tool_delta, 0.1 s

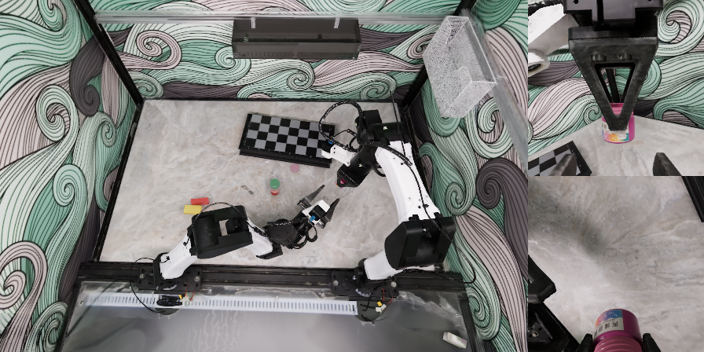R 222 792 400, -25 97 3, 64 14 76, 32. L 177 810 359, 69 -24 68, 72 25 -65, 52. Camera 995, -2 89 46, 100 2 0

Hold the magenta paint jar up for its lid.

R499500502501499500468 L501502500499500500501
